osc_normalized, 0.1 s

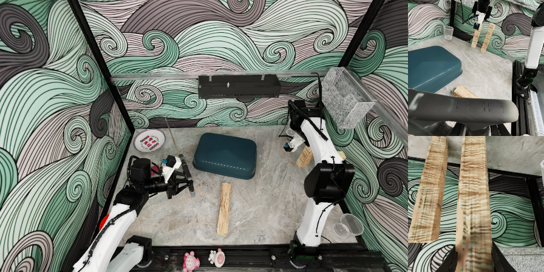R 412 -438 244, 15 -69 -71, 98 21 0, 35. L 216 117 249, 29 -92 -26, -89 -36 27, 27. Camera -141 35 897, 67 3 -74, 1 -100 -3

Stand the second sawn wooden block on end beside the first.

[0.002, 0.001, -0.032, 0.000, 0.000, 0.000, 1.00, 0.000, 0.000, 0.000, 0.000, 0.000, 0.000, 1.00]
